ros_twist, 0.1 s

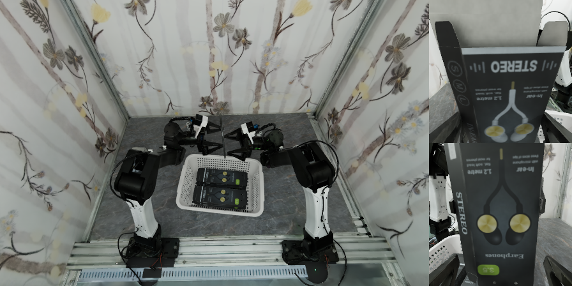R 365 7 204, -12 99 10, 99 13 -10, 94. L 359 45 261, 0 -100 8, -100 0 3, 89. Camera -155 44 883, 61 3 -79, 2 -100 -2

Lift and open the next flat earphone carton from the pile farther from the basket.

right_twist: {linear: {x: -0.004, y: 0.004, z: 0.000}, angular: {x: 0.00, y: 0.00, z: 0.00}}
right_gripper: {position: 0.095}
left_twist: {linear: {x: 0.000, y: 0.000, z: 0.000}, angular: {x: 0.00, y: 0.00, z: 0.00}}
left_gripper: {position: 0.087}
